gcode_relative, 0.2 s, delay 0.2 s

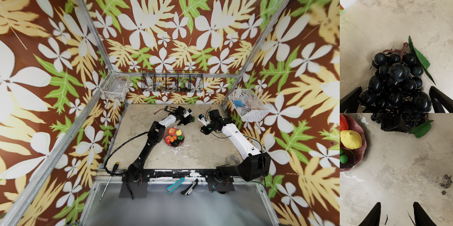R 304 -216 166, 34 20 -92, 57 -82 3, 49. L 517 -116 26, 36 -64 -68, -89 -45 -5, 95. Camera -114 60 885, 63 0 -77, 0 -100 0

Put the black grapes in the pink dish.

T1 G91 G1 X0.0 Y0.0 Z0.0 A0.0 B0.0 C0.0 S49.2
T2 G91 G1 X-0.2 Y0.4 Z-0.2 A0.2 B-0.2 C0.1 S55.0
